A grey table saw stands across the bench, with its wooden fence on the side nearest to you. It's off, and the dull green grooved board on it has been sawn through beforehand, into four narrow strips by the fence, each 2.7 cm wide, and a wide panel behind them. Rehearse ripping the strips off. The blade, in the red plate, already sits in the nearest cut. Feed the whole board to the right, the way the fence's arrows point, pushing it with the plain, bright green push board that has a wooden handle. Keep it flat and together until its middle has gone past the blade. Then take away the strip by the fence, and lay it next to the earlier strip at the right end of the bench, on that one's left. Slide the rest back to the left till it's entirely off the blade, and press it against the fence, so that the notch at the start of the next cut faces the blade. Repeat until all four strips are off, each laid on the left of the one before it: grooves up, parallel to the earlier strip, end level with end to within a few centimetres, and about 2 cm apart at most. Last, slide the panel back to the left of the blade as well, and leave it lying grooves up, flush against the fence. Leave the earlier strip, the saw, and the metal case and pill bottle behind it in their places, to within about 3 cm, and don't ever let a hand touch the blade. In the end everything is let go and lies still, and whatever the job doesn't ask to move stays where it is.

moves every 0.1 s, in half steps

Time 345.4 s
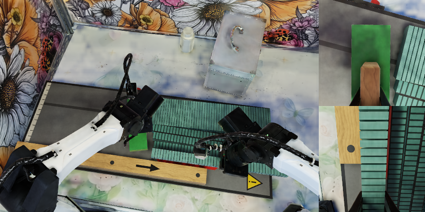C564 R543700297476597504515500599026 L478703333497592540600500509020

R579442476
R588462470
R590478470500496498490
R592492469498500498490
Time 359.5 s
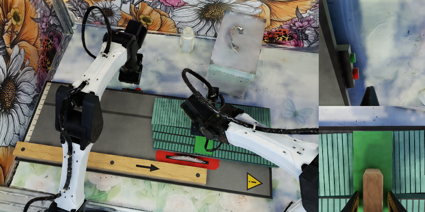C564 R534707330507591541599499485040 L474709378505598517516483597000

R498498500500500502460
R498498500500500502460
R498498500500500500481
R498496500500500500481
R500498500500500500481
R502466498
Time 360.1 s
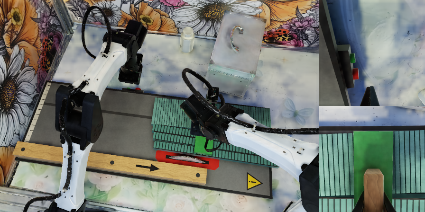C564 R534707330507591541599499484020 L474709378504598517516483597000

R505436493
R515408493500498502490
R522388498501496506490
R545406492501494508490
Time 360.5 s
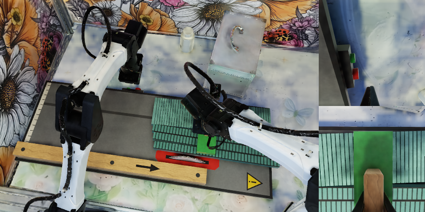C564 R535699329508592538599498485020 L474709378504598517516483597000

R567432486499494506490
R584462481497494505490
R587484476492492501490
R583490475492490501490
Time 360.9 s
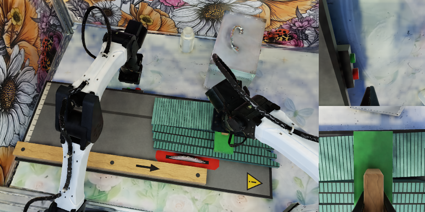C564 R549695327507594534599499483020 L474709378504598517516483597000

R577486478494488503490
R574482481499486504490
R574482481499486506490
R574484481499486504490
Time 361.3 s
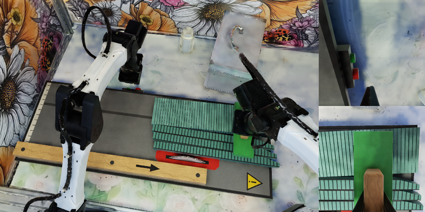C564 R563695323506595530599499484020 L474709378504598517516483597000

R572486481497486505490
R572486481497486505490
R570488481497486505490
R569488479497484505490
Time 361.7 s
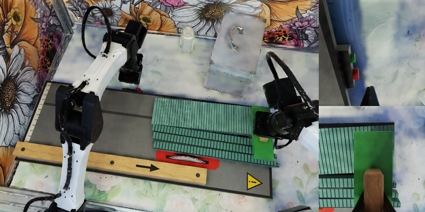C564 R576694321505596526599499483020 L474709378504598517516483597000

R569490479497484505490
R568490482499484504490
R568488482499484504490
R566496484498484502490
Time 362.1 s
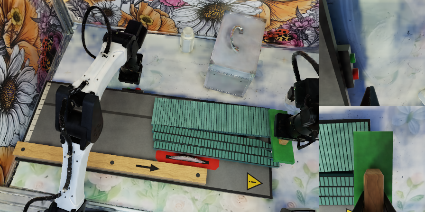C564 R590695318505597522599499483020 L474709378504598517516483597000

R561502487498486502490
R543504492500486502490
R524516500502488502490
R511526506503488504490
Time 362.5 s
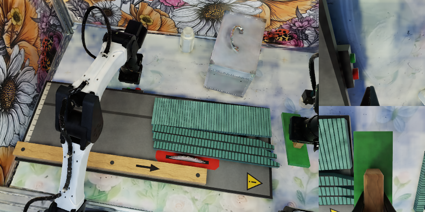C564 R599696316506598520599497484020 L474709378504598517516483597000

R506530513505490505490
R503522518509492504490
R503516518511494502490
R499512516509496503490
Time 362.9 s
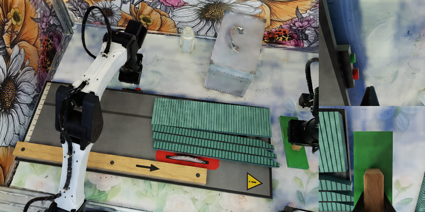C564 R599701316505598519599498486020 L474709378504598517516483597000

R496512513509496504490
R496512511507496505490
R496514509505496505490
R496510509505496503490
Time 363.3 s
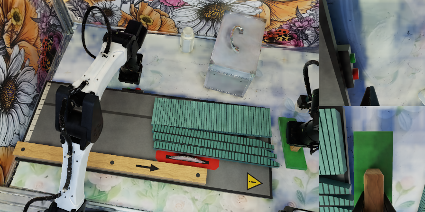C564 R599704316505598519599498486020 L474709378504598517516483597000

R498506511507496503490
R497502509507496503490
R497498509507496503490
R497496509507496503490
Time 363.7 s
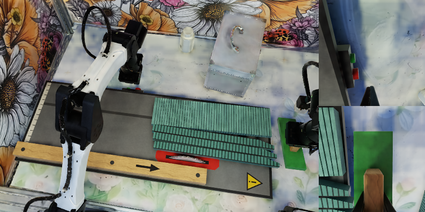C564 R599705316505598519599498486020 L474709378504598517516483597000

R497496509507496503490
R496496509507496503490
R497496507505496503490
R497496505505498503490
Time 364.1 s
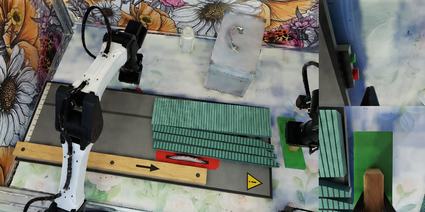C564 R599705317504598520599499488020 L474709378504598517516483597000

R498496502
R498496502
R498496500
R500496500
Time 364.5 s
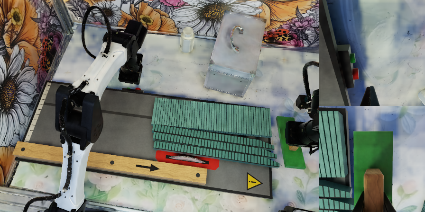C564 R599705317503598521599500488020 L474709378504598517516483597000

R500496500
hold
hold
hold
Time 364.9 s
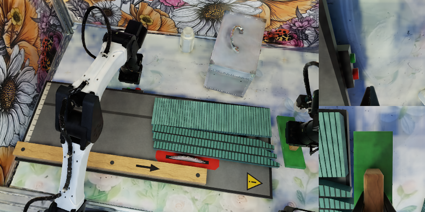C564 R599704317503598522599500488020 L474709378504598517516483597000

hold
R499502506
R498504513
R497506517
R498506521
R498508525
R498506523
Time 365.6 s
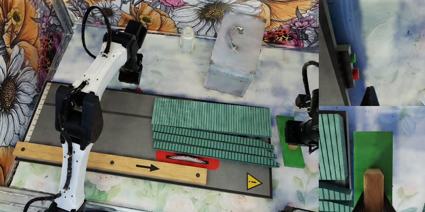C564 R599705318503598521599500488020 L474709378504598517516483597000

R500500520
R499496518
R499494518
R499494516
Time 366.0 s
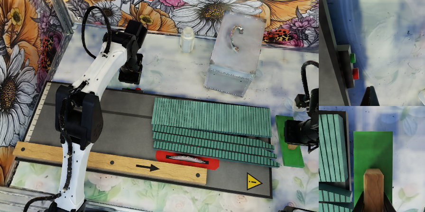C564 R599706319503598521599500488020 L474709378504598517516483597000

R501494516
R501496514
R501500508
hold
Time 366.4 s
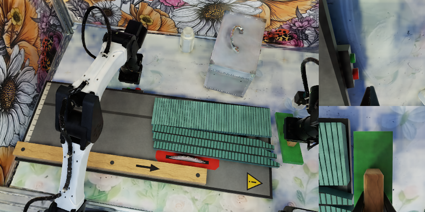C564 R599705321503598522599500488020 L474709378504598517516483597000

hold
hold
hold
R480498502501496506490
R458496505502494512490
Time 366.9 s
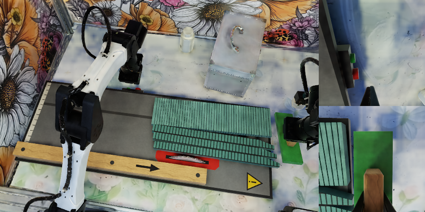C564 R598705321502598522599500488020 L474709378504598517516483597000

R441496509503490516490
R429494511504490520490
R425496511504492520490
R409498514504488524490
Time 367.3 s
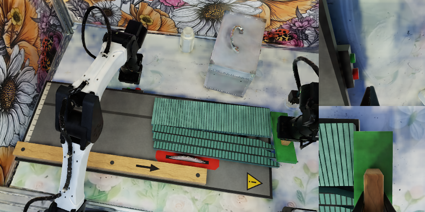C564 R594705322504598522599499487020 L474709378504598517516483597000

R389502518504486524490
R378506520507486525490
R370504521507486525490
R370500521507488527490
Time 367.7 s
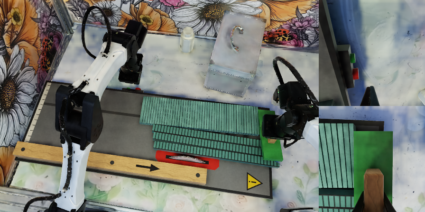C564 R583706324504597523599498489020 L474709378504598517516483597000

R372496521505488528490
R372492523507486527490
R370488525507486527490
R370486523509486527490
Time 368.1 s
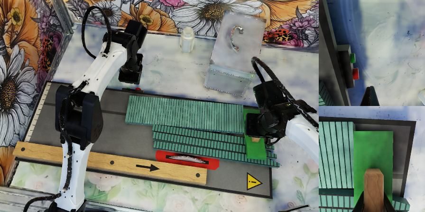C564 R571707325503597523599499490020 L474709378504598517516483597000

R372486525509486527490
R374486523509486527490
R376484524509486527490
R376482524509486527490
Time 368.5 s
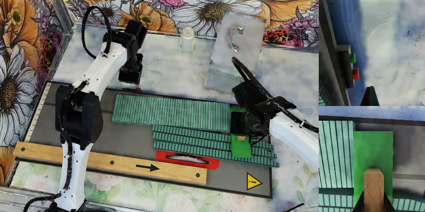C564 R560707327503597523600500490020 L474709378504598517516483597000

R374482525509486527490
R374480525509486527490
R376480522507486527490
R378480520507484527490
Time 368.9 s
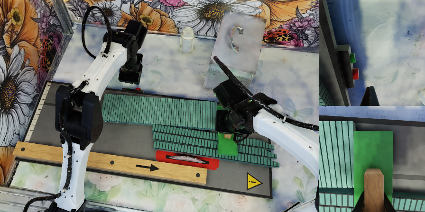C564 R549707328502597523600500491020 L474709378504598517516483597000

R379482518507484525490
R381482515507484525490
R380482513507484525490
R382482513507484525490
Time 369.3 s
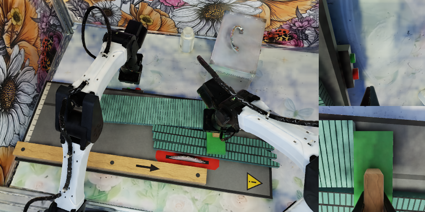C564 R541707329502597523600500492020 L474709378504598517516483597000

R380480513507484525490
R379480514507484527490
R377480514507484527490
R377480514507482527490
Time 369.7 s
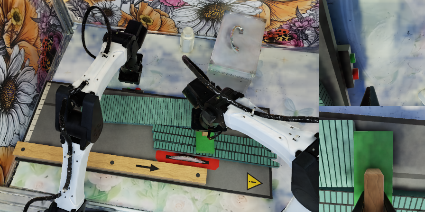C564 R532707330502597522600499493020 L474709378504598517516483597000

R377480514507482527490
R375480514507482527490
R374480512507482527490
R376478510507482527490
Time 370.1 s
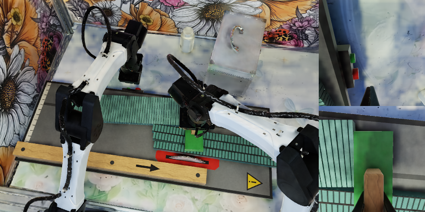C564 R523707332502597522600499494020 L474709378504598517516483597000

R376478510507482527490
R376478510507482527490
R376478510507482527490
R378478510509482529490
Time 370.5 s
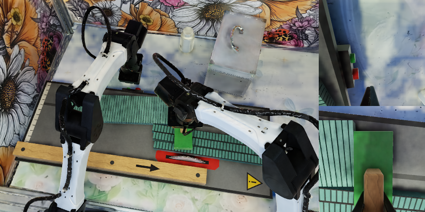C564 R515707333502597523600499495020 L474709378504598517516483597000

R395478505507482529490
R411480504507484527490
R445480498504486522490
R464480494503488518490
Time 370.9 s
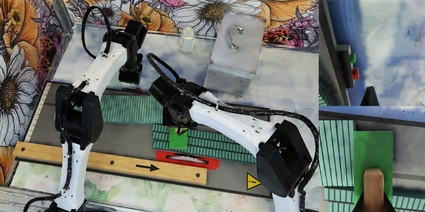C564 R512707333501597523600500496020 L474709378504598517516483597000

R478480492502490514490
R478480492502490514490
R488482490502490510490
R498484488499492508490
R504486487499492506490
R508486488499494504490
R514484489
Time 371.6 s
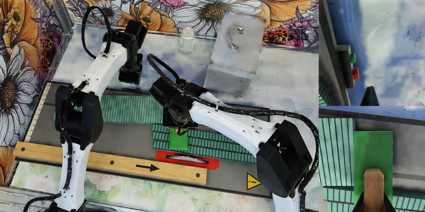C564 R512707333501597523600500496020 L474709378504598517516483597000

R518484489498496500490
R522486488
R526486485497498496490
R526486485
R523486484
R523486484
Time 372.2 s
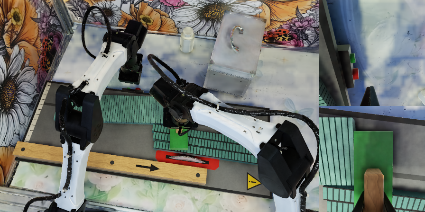C564 R512707333500597522600501497020 L474709378504598517516483597000

R523486484
R520486488
R513490496
R508496501
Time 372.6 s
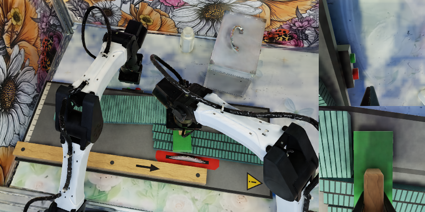C564 R514705331501598521600500498020 L474709378504598517516483597000

R505502503
R502502502
hold
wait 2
R511484504508502501490
